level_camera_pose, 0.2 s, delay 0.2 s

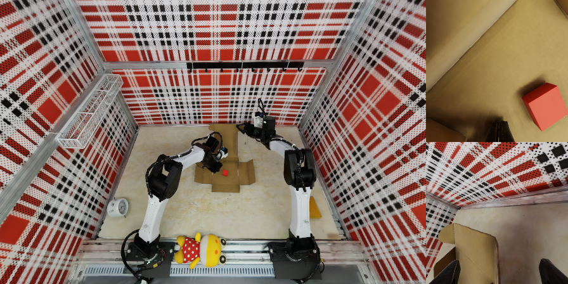R 164 746 716, -70 32 64, 62 72 32, 72. L 17 866 505, 37 92 9, 65 -19 -73, 0. Camera 882, -1 77 63, 100 1 0
R541687429430532564562572532072 L504716376537592509565481427000

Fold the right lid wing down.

R541687429430533563562572531073 L501722373531595504567481428000
